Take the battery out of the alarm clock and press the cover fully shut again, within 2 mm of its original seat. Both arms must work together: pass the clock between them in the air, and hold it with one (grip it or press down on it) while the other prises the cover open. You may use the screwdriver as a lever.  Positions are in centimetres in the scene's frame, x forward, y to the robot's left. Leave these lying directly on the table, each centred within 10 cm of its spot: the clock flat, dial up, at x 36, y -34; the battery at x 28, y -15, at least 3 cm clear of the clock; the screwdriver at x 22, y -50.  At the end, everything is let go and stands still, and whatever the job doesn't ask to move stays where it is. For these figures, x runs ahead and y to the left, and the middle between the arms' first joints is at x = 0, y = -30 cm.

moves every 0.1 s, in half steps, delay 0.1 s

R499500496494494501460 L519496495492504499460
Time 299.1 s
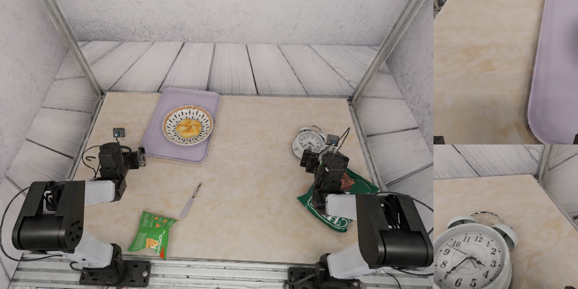C556 R586693370531534589595491470089 L413699378491548587600508506089

R499502492490488504460 L539490489484508499460
R494500487485480505471 L559478475476512500467
R491496483483474507491 L570460469474512501487
R487498484483474507500 L555464468474508501494
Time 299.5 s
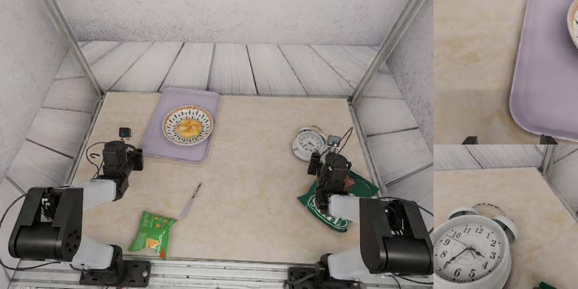C556 R587694367525541588597492476041 L421696375497555584600508498036

R481506485481472507500 L549480453468508502500
R479512483481470507500 L546494439462508503500
R481514483481470507500 L549494432462508505500
R481510483483472507500 L553490432462510505500
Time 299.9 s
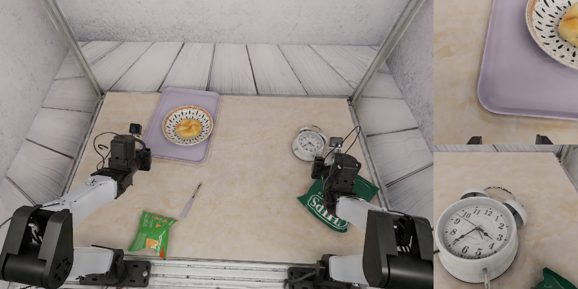C556 R586697364513550585599494488041 L431693368503566575599508489036

R480508487485472509500 L553492430462510505500
R482504489487474508500 L545496433464508502500
R484500491491478508500 L546500429464510502500
R484496493495480505500 L548500427464510504500
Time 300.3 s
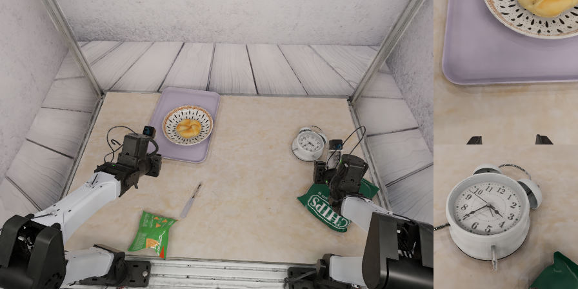C556 R585700361503558581600498498041 L441692359508578562598507479036

R485492495497482505500 L547498433468510504500
R490488500500488502500 L549498432468510504500
R492484503502492502500 L549504431464508504500
R493480507504494499500 L547508435466508504500
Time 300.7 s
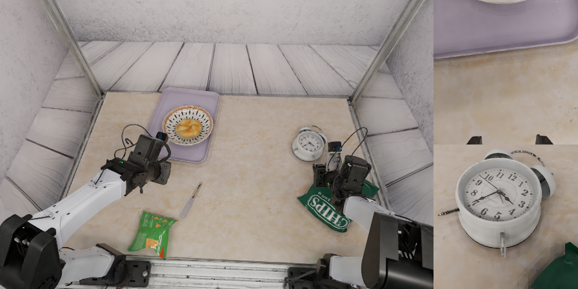C556 R583701360497561579600500503041 L450692350511586550595505470036

R495478509504496499500 L547512431462508505500
R497478509506496499500 L542514426463508507500
R497478509506496499500 L542510430465508508500
R497478509506496499500 L533506433469506508500
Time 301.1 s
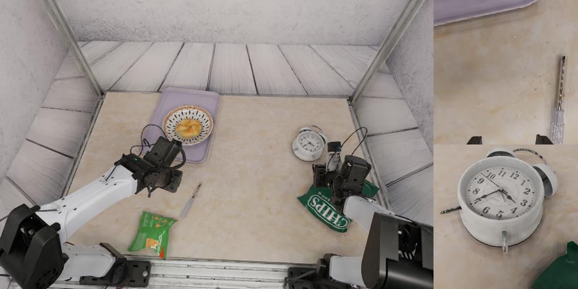C556 R583701360497561579600500504041 L459694340512593534592502462036

R497478509506496499500 L523504443473504509500
R497478509506496499500 L516500451477502508500
R497480509506496501500 L513498457481500507500
R497480509506496501500 L510498464483500507500
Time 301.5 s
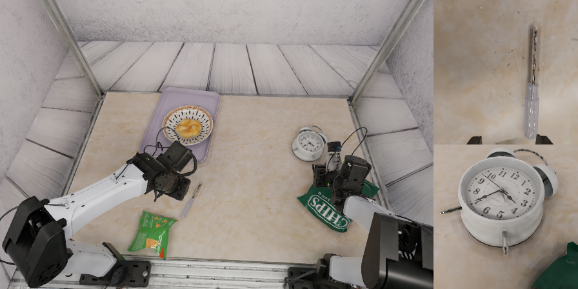C556 R583701360497561579600500504041 L463695333511596524591501458036

R497480509506498499500 L504498475487498506500
R499480508506498499500 L502498479489498506500
R499480508 L502496477489500506500
R501480508 L504494477489500506500
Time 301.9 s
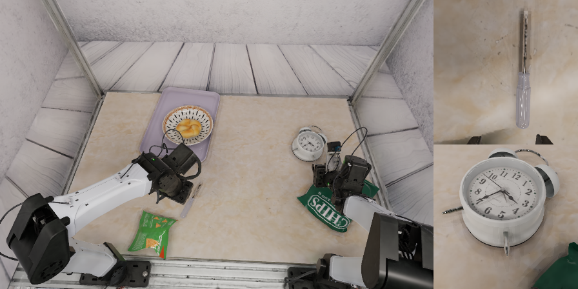C556 R583701360496561579600500504041 L464695331509597520591501458036

R499480508 L506494475489502506500
R499480508 L504496477489500506500
R499480508 L503496481490500504500
R499480508 L500496486492498503500
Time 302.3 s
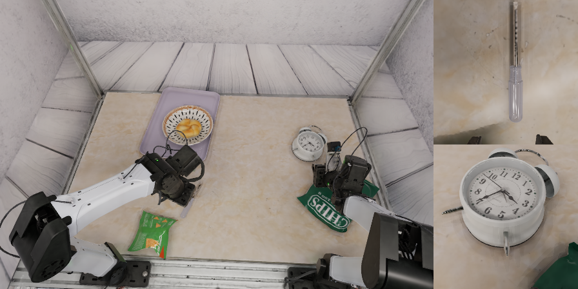C556 R583701360496561579600500504041 L466695328508598517590500456036

R499480508 L498494490494498503500
R499486506 L499494492
R499494504 L499494492
L499494492
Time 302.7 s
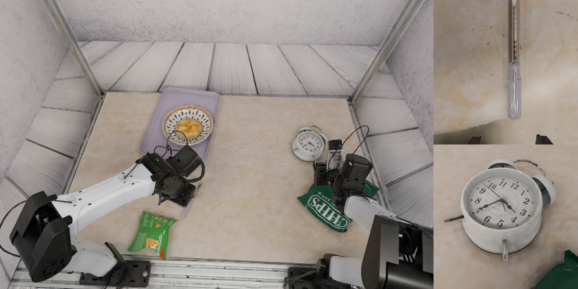C556 R583699361497559581600500505041 L466696328508598517590500456036

L499494492
L499494492
L499494492
L499494492
L499494494
L497498496
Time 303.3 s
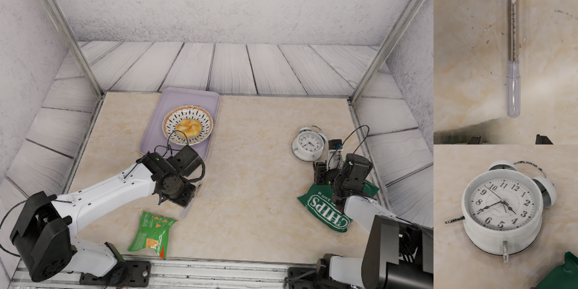C556 R583698361496558581600500505041 L466695327508598516590500456036

hold
hold
hold
hold
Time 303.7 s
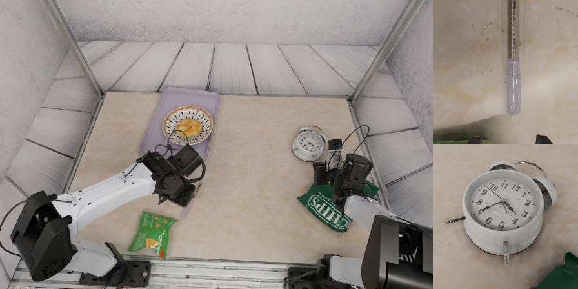C556 R583699361496559581600500505041 L465695327507599515590500457036

R501510506492498499500 L505520503
R500518514484498501500 L511540506
R500530524475496498500 L514564508
R500542522469496499500 L514580508500498500500
R498540511473496499500 L509564505
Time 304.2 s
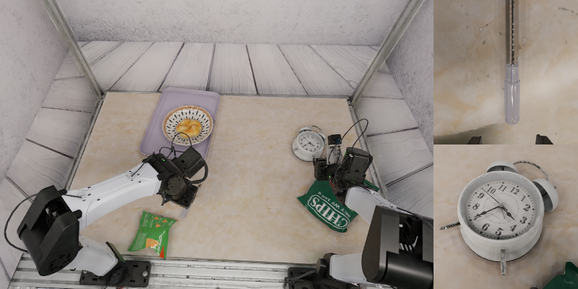C556 R583700366494564576600500507041 L467702327505599513590501457036

R497544505471498497500 L512552508
R496544503471498497500 L512544508505498495500
R496538503477498496500 L507538505
R498538502481500495500 L503540504
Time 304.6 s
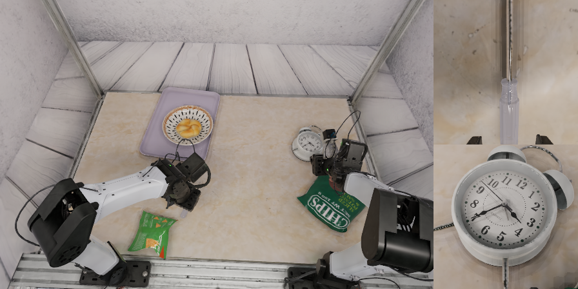C556 R583704369493572569600501510041 L468709328506599514591501458036

R500538500483500497500 L503536504
R499536504485500497500 L500536502
R500528502489500496500 L498530498
R500524502493500497500 L498526498
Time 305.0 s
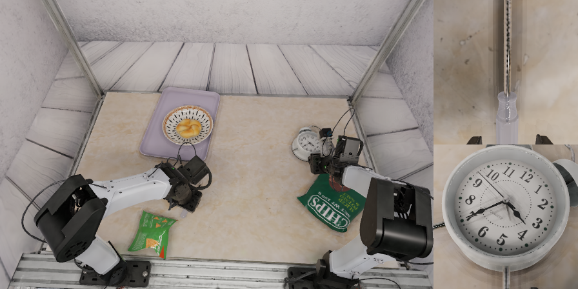C556 R583708370493576564599501510041 L469713329506599514591500458036

R500524502495502497500 L498526500
R501526506 L496530499
R500522510 L493530497
R500518512 L493528497
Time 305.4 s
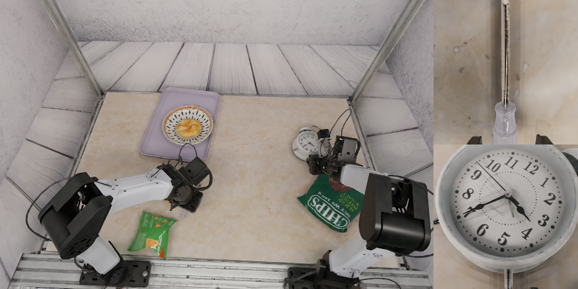C556 R582711370492578562599501511041 L469715330507599515591500458036

R502510512 L493520497
R503506508 L493516497
R503504506 L491514495
R503506504 L491514494
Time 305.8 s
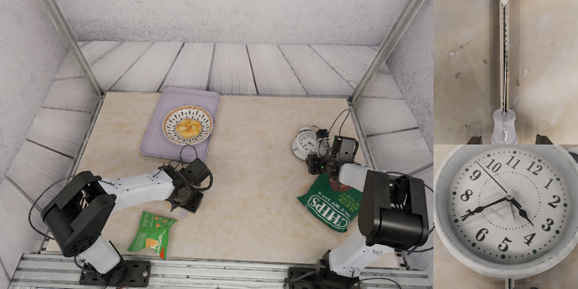C556 R582712371493578563599501511041 L470716330507599515591500458036

R503506504 L489514494
R502506502 L489514494
R502506502 L489514494
R502506502 L489514494
R502506502 L488514492
R502506502 L491510494
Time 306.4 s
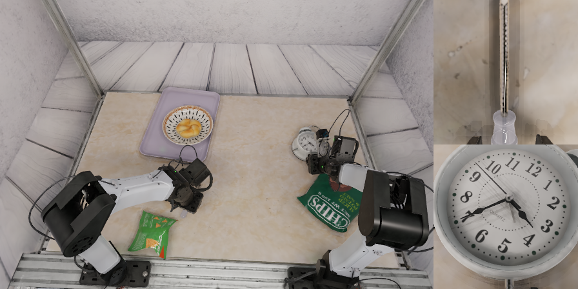C556 R582712371493577563599500511041 L469717330507599515591500458036

R502506502 L495506497
R500506500 L498502500
hold
L496502501
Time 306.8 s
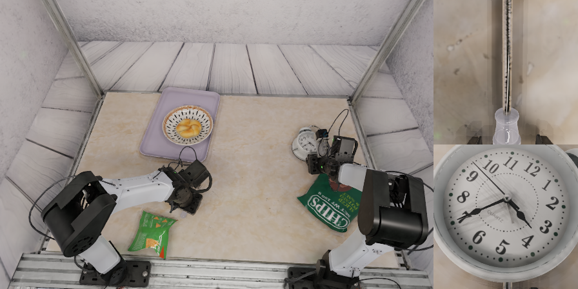C556 R582712372494578563599499510041 L469717329507599514591500458036

L496504501
L496502501
L498502498
L498502498
L498502498
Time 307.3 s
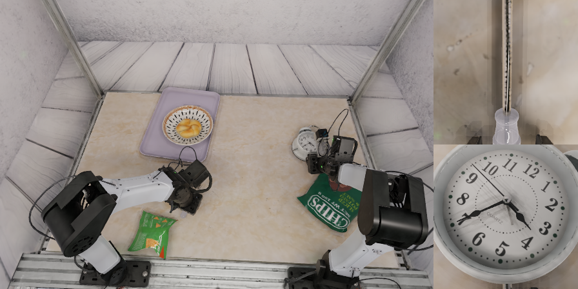C556 R582712372494577563600500510041 L469718329507599514591500458036

L496502501
L496502501
L496502501
L498502498
L498502498
hold
R500502498498500500460 L496502501500500502463
R500502498498500500460 L498502500500500502463
R500502498498500500483 L498502500500500502484
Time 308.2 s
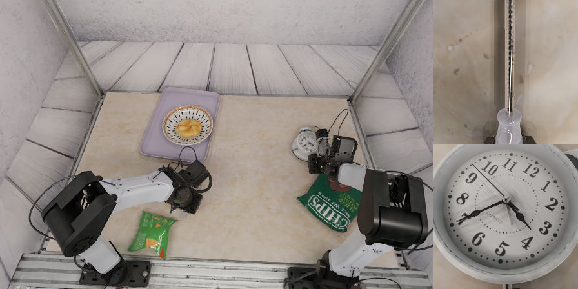C556 R582712372494577563600499509012 L469718329507599514591500458017

L498502500502500500483
L498502500502500500483
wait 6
L498476500
L498452502
L505432503500492500490
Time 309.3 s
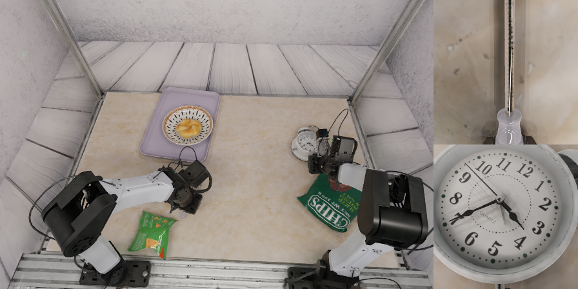C556 R583712372495578563600499509006 L468717329506599514591500458017

L514416510502484500490
L524430512502470498490
L524454508500460500490
L523476502498452502490
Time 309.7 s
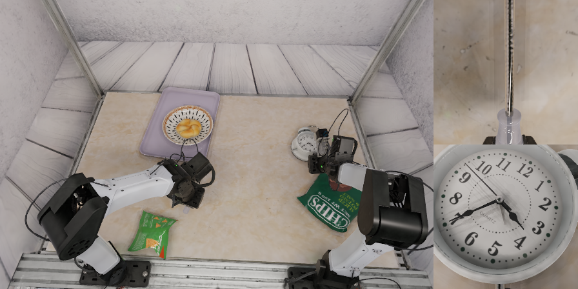C556 R583712372495578563600499509006 L472708331507599515594499467017

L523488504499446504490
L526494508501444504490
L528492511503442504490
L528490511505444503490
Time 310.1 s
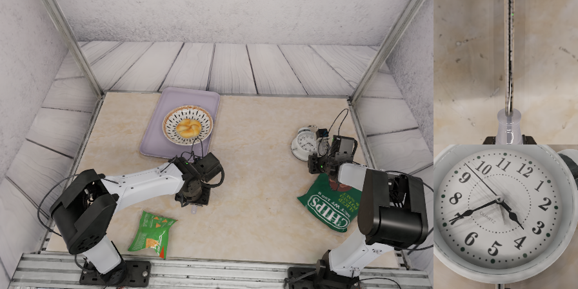C556 R583712372495578563600499509006 L477709331501599514600500491008

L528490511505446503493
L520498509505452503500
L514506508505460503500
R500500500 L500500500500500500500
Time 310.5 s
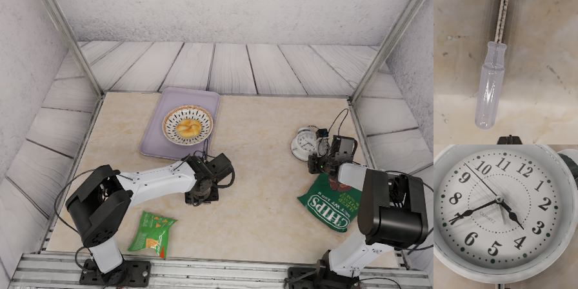C556 R583712372495578563600499509006 L481710332499599515599500511000

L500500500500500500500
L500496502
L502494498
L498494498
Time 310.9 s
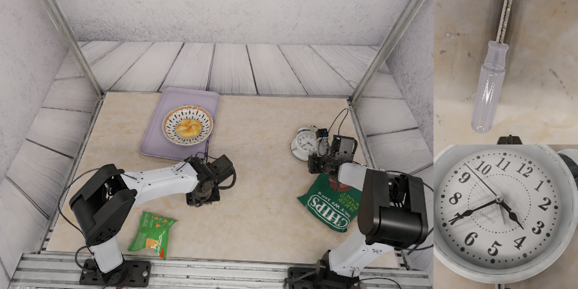C556 R582712372494578563600500509006 L481711332498599515599500513000

L498494498
L498494498
R500476502 L500468500
R501452506 L502442502
R501426506 L503400506497496496500
R501404506 L506366509497494492500
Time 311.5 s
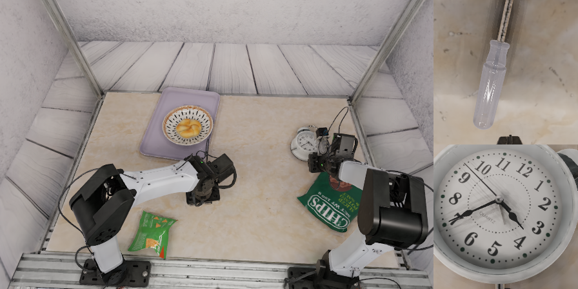C556 R582710371493581559600502510006 L482707332498599514599500513000

R491388516514504498496 L502370514489486484540
R482374534524506498496 L493390517482476479540
R462378560536512500496 L487428519476472478540
R451384580547518502496 L491450516473472476521
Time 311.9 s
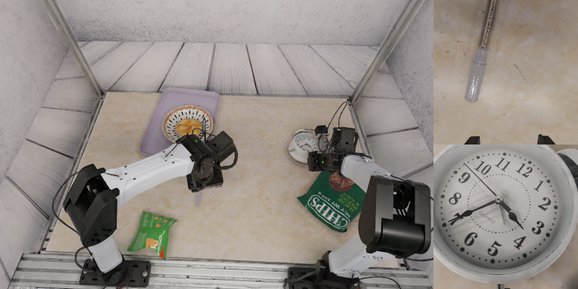C556 R576704368489584553599506510006 L484690338508599511597490523047

R462396582549520502496 L499464508478478478513
R461398588554524505496 L506466513477478476500
R459396592558526508496 L510466521479478475500
R459400592558526508496 L510466525481480475500
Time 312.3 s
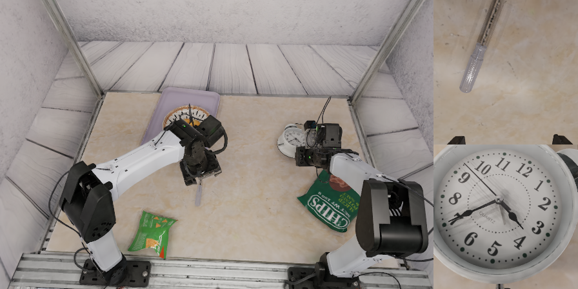C556 R566702373489581557599509506006 L484686341518598503592482535060

R448402588559524512496 L507466527481480475500
R444408583558526516496 L507464527481480473500
R452414575554526517496 L507464527483480474500
R447410570554528521496 L506458532483480473500
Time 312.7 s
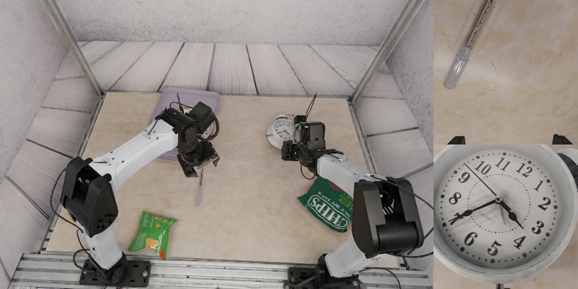C556 R553699377486574565599516503006 L484682347530595499585474546060

R443404569557528526496 L504454534482480469500
R449400568557528524496 L504456532483480471500
R442396563558526530496 L500454533483480471500
R439390559559526534496 L500450535482480469500
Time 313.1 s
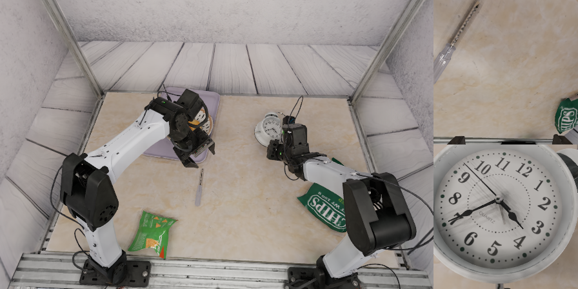C556 R541699379483568571597525498006 L484678353542591498575466557060

R445390554557526533496 L502452532485484470500
R440386549555526537496 L496448535486482468500
R437382546556526541496 L494444536486482466500
R446384542556526541496 L494446534486484468500
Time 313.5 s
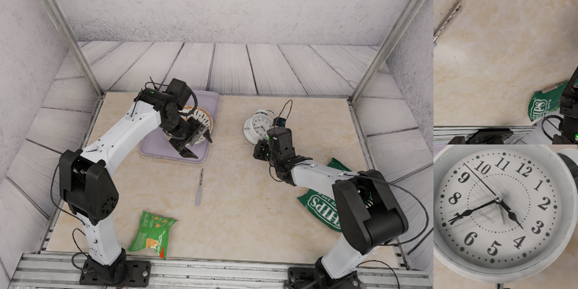C556 R531697379479562576593536496006 L483673359553585498565461565060

R443382536555526545496 L489440539488484466500
R440380531553526550496 L485436539485484462500
R450378529551524548496 L485440533488486466500
R445374522552524552496 L480434538488484464500
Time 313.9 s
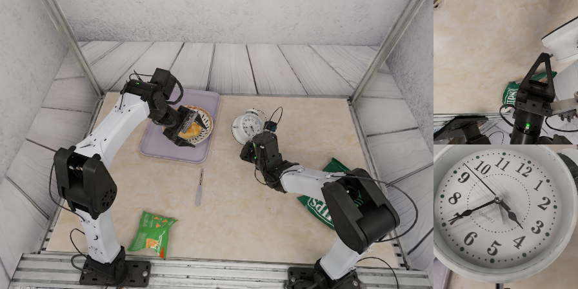C556 R517695377473553581586551495006 L478665368567574501550454573060

R446372518550524556496 L478430536489484459500
R456376518547524551496 L481434532489486463500
R451374511546522555496 L484436533491488463500
R457374508545522559496 L492438534493490463500
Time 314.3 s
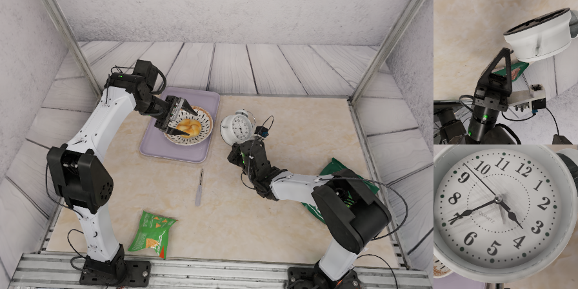C556 R508693375469546583578562496006 L474659373576565504538451579060

R465376508542522556496 L497446529494492467500
R473380507540522552496 L518462521497494474500
R482380511539522550496 L537474512499498482500
R488384512539522546496 L544484508502498486500
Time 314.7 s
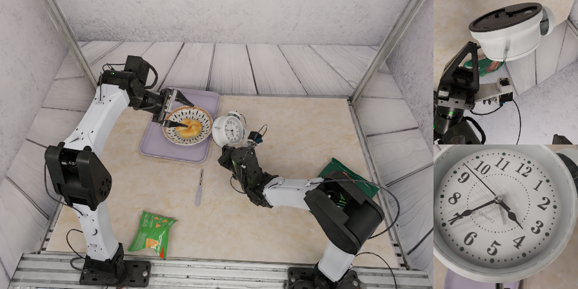C556 R498689371464537585567574496006 L473654378583556508526449582060

R492388514536520542496 L545490500500500488500
R498392513536520540496 L538490497500500490500
R500392514535518538496 L530478499502500489500
R502394514535518537496 L526476497505502491500
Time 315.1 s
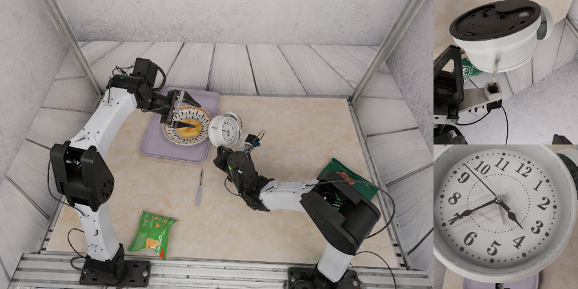C556 R495688369462533587560580496006 L479657378584554507525451583060

R502396514533518535496 L526476495505502491500
R502396512533518535496 L525480492505502493500
R502396512532516533496 L525482492503502493500
R507398515532516531496 L517476493505502493500
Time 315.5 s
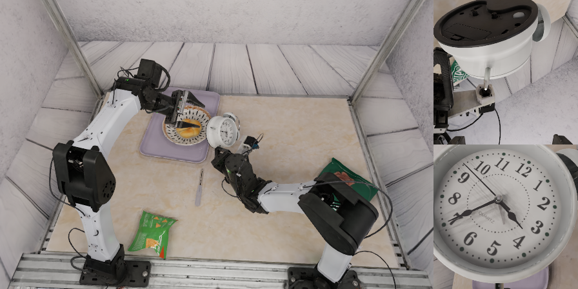C556 R493687368461531587557582496006 L482658378584553507525451584060

R511402518531516529496 L511470494507502495500
R516404520531518527496 L507472495505500495500
R516404520531518525496 L505474493505502495500
R516404520531518525496 L505474491505502495500
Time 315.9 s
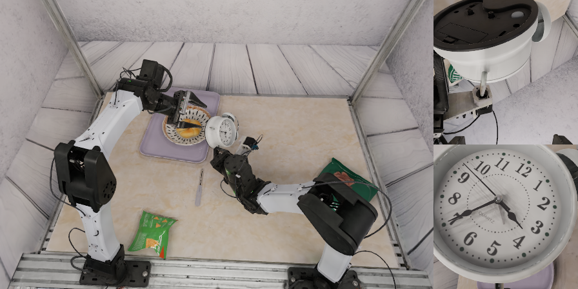C556 R493687368461530587555583496006 L483658379585553507524451584060

R514404520533516525496 L505474491505502495500
R513404518533516525496 L505474491505502495500
R513404518531516525496 L505472491505502495500
R513404518530516523496 L505470491505502495500
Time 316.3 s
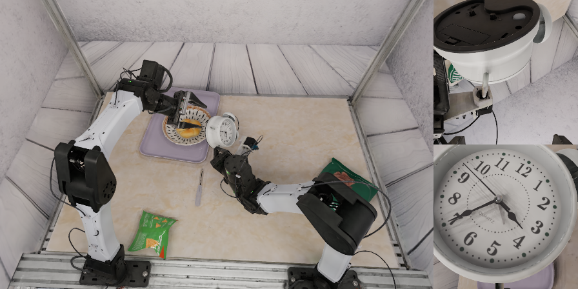C556 R493687368461529587555584496006 L483658379585553507524451584060

R513404518531516525496 L505470491505502495500
R513404518530516523496 L505472491505502495500
R513404518530516523496 L505470491505502495500
R513404518530516523496 L505470491505502495500
R513404518531516525496 L505470491505502495500
R513404518530516523496 L505470491505502495500
R513406518530514523496 L505470491505502495500
R511408516528512523496 L505472491505502495500
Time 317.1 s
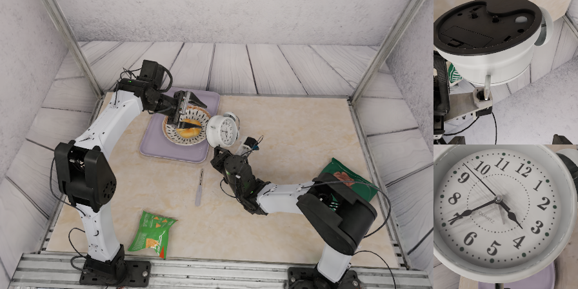C556 R493686368463528588555584496006 L483658379585553507524451584060

R509410517528512523496 L505474491505502495500
R511410516528512521496 L505480495
R511412514528512521496 L504488497
R511412516528512521496 L504494497
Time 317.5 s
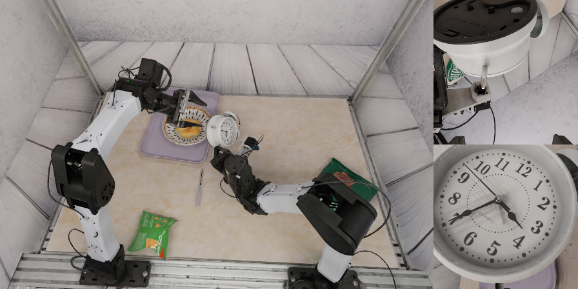C556 R493686368463528588554584496006 L483656378585552508523449583060

R511412514528512521496 L504494497
R511412514528512521496 L504494497
R511412514528512521496 L504494497
R511412514528510521496 L504494497
R509412515528510521496 L520488497503500504500
R508416513526510522496 L535482494504500511500
R508420513524508520496 L546482496506498513500
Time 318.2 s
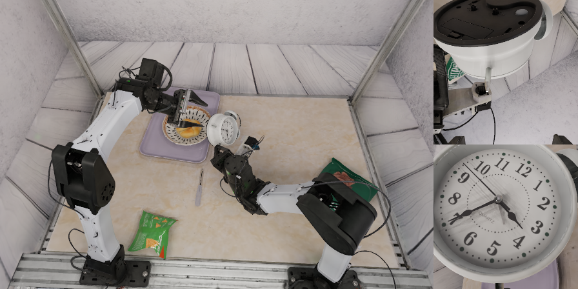C556 R493684369463526589553585497006 L486655377585553507525449582060

R508422511524508518496 L543486503506496513500
R506424511524508518496 L522506508500492512500
R506422511524508518496 L513516516500492510500
R506422511524508518496 L512520520499492508500
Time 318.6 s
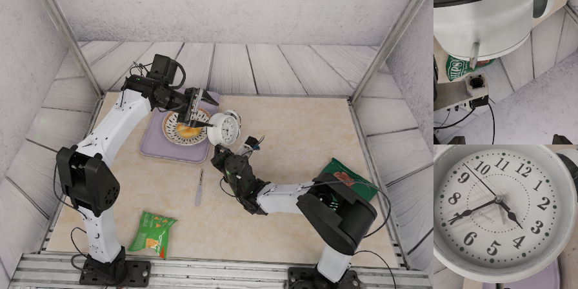C556 R494684369464526590553585497006 L492652375583556508527448581060

R506422511524508518496 L516520520501494506500
R506424511524506518496 L514520520501496504500
R506424511524506518496 L514524520
R506424509524506518496 L512528522
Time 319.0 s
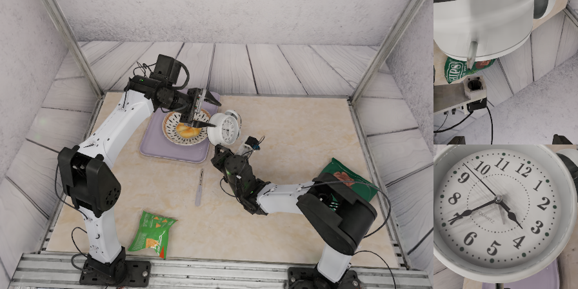C556 R494684369464526590553585497006 L494652375582556509527448581060

R506422511524506518496 L516532522
R506424511524506518496 L516536520499496504500
R506424511524506518496 L511536518497496507500
R506424511524506518496 L507536519497496507500
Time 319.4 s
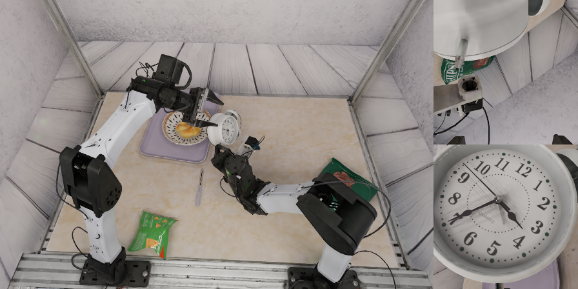C556 R494684369464526590553585497006 L496652375583555510526446580060

R506422511524506518496 L503536518497498507500
R506424511524506518496 L501534518497498505500
R506426509522506519496 L501532518497498505500
R506430509521506517496 L501532518497498505500
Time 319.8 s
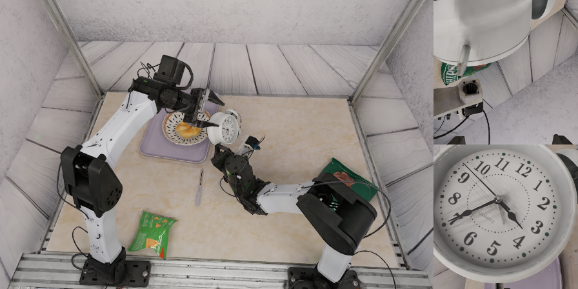C556 R494683369464524590552585498006 L496652375582556510526447580060

R506430509521506517496 L501532518497498505500
R506430509521506517496 L501532518497498505500
R503432508521506517496 L501530516497498505500
R503432508521504517496 L501530516
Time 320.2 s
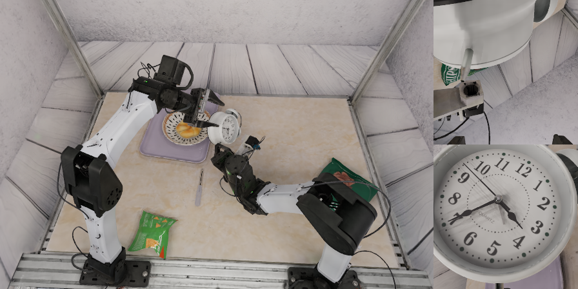C556 R494683369464524590552585498006 L496653376582556510527447580060

R503432508519504517496 L500524514
R503434508519504515496 L500518512
R503436508519504515496 L500516512
R503436508519504515496 L500516512
